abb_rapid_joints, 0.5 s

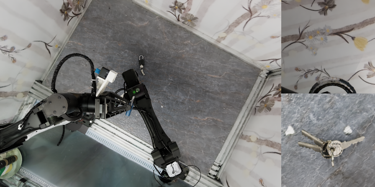R joints 53 129 116 -71 -4 -92, 261 75 84, -1 10 -100, 56 82 8, 27. L joints -35 52 58 -2 29 -80, 206 55 434, 42 -90 5, -24 -6 97, 37. Camera 234 31 920, 5 2 -100, 48 -87 1
T_ROB_R: MoveAbsJ [53.3,129.4,115.6,-71.3,-3.6,-91.9], vmax, fine, tool0;
T_ROB_R: g_MoveTo 27.5;
T_ROB_L: MoveAbsJ [-34.7,51.6,58.3,-2.3,29.0,-79.6], vmax, fine, tool0;
T_ROB_L: g_MoveTo 36.8;

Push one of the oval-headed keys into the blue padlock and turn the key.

T_ROB_R: MoveAbsJ [55.4,138.7,126.7,-76.9,-0.2,-88.8], vmax, fine, tool0;
T_ROB_R: g_MoveTo 28.1;
T_ROB_L: MoveAbsJ [-34.7,51.6,58.4,-3.1,28.9,-79.3], vmax, fine, tool0;
T_ROB_L: g_MoveTo 24.8;
